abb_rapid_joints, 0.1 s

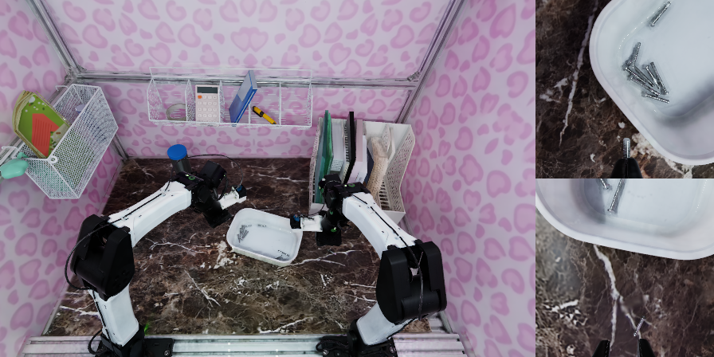R joints 11 92 71 -67 -9 -70, 278 -220 112, -1 17 -99, 99 -14 -3, 18. L joints -29 108 88 -53 9 28, 356 85 113, 16 -26 -95, -84 -54 1, 3. Camera -107 -46 876, 64 -1 -77, -1 -100 1
T_ROB_R: MoveAbsJ [11.3,92.3,70.8,-66.7,-9.3,-70.2], vmax, fine, tool0;
T_ROB_R: g_MoveTo 18.2;
T_ROB_L: MoveAbsJ [-28.7,107.9,87.5,-53.3,8.8,28.2], vmax, fine, tool0;
T_ROB_L: g_MoveTo 2.5;

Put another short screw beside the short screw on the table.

T_ROB_R: MoveAbsJ [15.9,95.1,75.5,-69.9,-10.1,-73.9], vmax, fine, tool0;
T_ROB_R: g_MoveTo 19.3;
T_ROB_L: MoveAbsJ [-23.1,103.1,81.4,-51.5,10.7,32.8], vmax, fine, tool0;
T_ROB_L: g_MoveTo 0.0;
